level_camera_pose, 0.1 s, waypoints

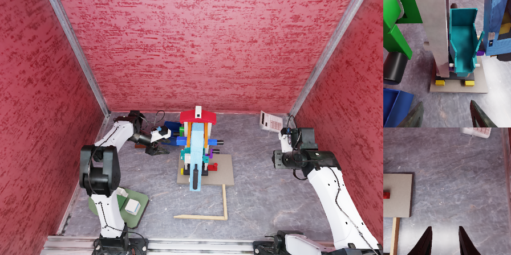R 351 673 404, 1 85 52, 100 0 -2, 33. L -108 741 509, 81 58 2, 0 2 -100, 59. Camera 898, 0 76 65, 100 -1 0
R588668351501585552600500498033 L473685377581558502500502400059

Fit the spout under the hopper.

R588668351500585552600500498033 L467690379578562501501500400058
